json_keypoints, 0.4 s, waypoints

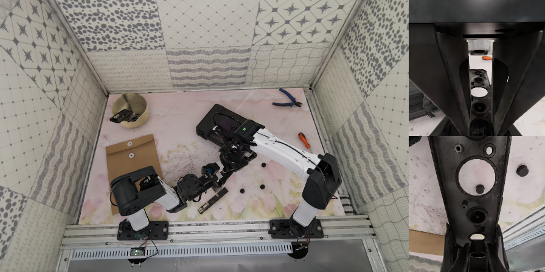R 202 -34 151, -11 23 -97, -83 -56 -4, 20. L 207 -32 129, 56 -82 -7, -83 -56 -5, 49. Camera -139 38 977, 51 2 -86, -1 -100 -2
{"right": {"points": [215.7, -61.8, 267.3, 218.5, -22.6, 152.2, 185.5, -45.0, 150.7]}, "left": {"points": [139.4, 66.9, 137.7, 178.6, -51.3, 127.4, 235.6, -12.5, 130.7]}}

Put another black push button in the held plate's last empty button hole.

{"right": {"points": [214.6, -66.3, 273.3, 220.3, -30.1, 157.6, 190.8, -50.1, 155.4]}, "left": {"points": [139.6, 66.6, 137.6, 188.9, -44.6, 127.8, 225.7, -19.6, 129.9]}}
